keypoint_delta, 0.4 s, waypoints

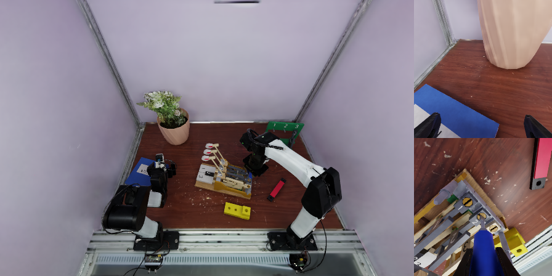R 212 739 389, 2 100 -2, 61 -3 -79, 23. L -257 789 482, -18 28 94, 98 8 17, 86. Camera 884, -1 77 64, 100 1 0

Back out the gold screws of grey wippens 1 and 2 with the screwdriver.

R498500503507500490493500507 L500500500
